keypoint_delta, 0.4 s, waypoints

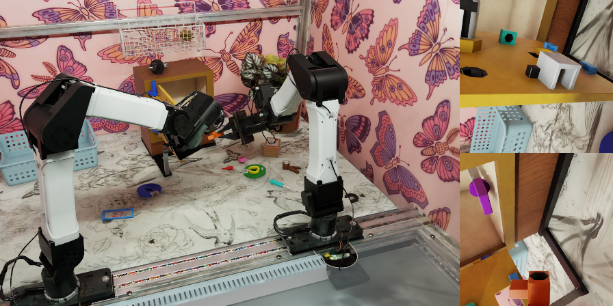R -28 608 1151, -82 46 34, 31 86 -41, 12. L -148 524 976, -30 46 83, 44 84 -31, 3. Camera 715, 0 51 86, 100 0 0

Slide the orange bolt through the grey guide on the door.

R457491519471448447458431462 L500500500497495501501503498
